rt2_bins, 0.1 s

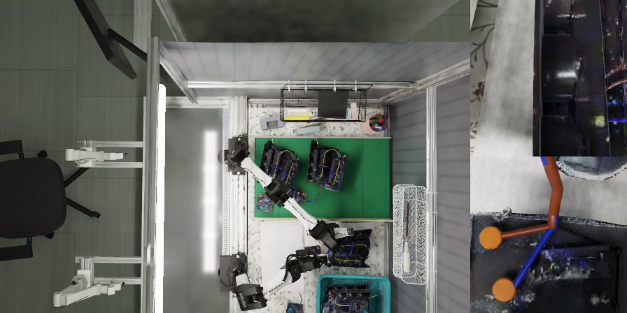R 357 -200 72, 48 5 -87, 17 -98 4, 43. L 500 -85 90, 65 -12 -75, 10 -96 24, 39. Camera 19 247 1993, -2 3 -100, 100 0 -2

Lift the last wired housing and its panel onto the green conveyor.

0 128 128 128 128 128 128 255 128 128 128 128 128 128 160
